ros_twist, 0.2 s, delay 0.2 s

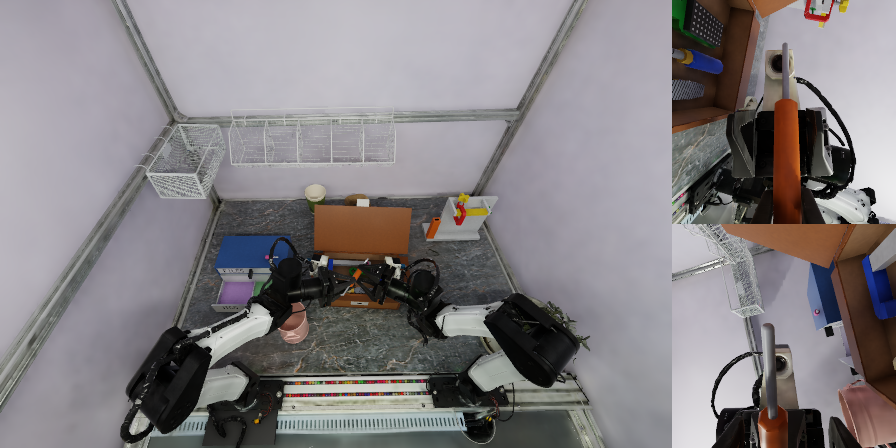R 274 -19 179, 48 88 -2, -25 11 -96, 49. L 237 14 198, 24 -95 -18, 23 -13 97, 15. Camera -115 52 888, 63 0 -77, -1 -100 -1

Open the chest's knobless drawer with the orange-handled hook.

right_twist: {linear: {x: 0.000, y: 0.000, z: 0.000}, angular: {x: 0.00, y: 0.00, z: 0.00}}
right_gripper: {position: 0.049}
left_twist: {linear: {x: 0.000, y: 0.000, z: 0.000}, angular: {x: 0.00, y: 0.00, z: 0.00}}
left_gripper: {position: 0.000}
